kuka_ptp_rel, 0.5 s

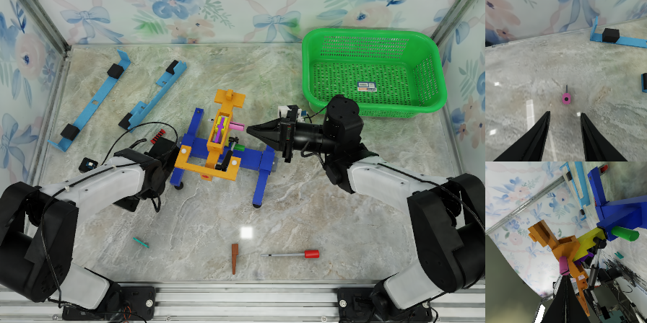R joints 23 99 47 43 -56 112, 340 -15 210, 20 98 -9, -51 2 -86, 0. L joints -23 96 48 -48 -45 -99, 262 320 58, 20 67 -71, 96 -29 0, 45. Camera -2 0 844, 39 1 -92, 0 -100 -1

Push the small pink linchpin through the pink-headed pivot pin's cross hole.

L: PTP_REL {A1 3.05, A2 3.64, A3 -4.14, A4 10.54, A5 -0.92, A6 3.91}
L: GRIP(39.6)
